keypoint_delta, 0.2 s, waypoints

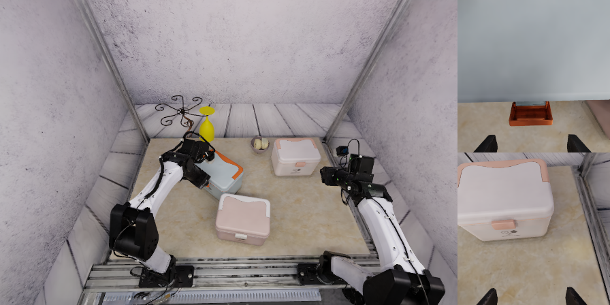R 421 655 456, 4 65 76, 100 0 -5, 58. L -114 724 461, 24 93 29, 77 0 -64, 56. Camera 900, 1 76 65, 100 -1 0

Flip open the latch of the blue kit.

R500500500496500500504500500 L496504496508498502499498510
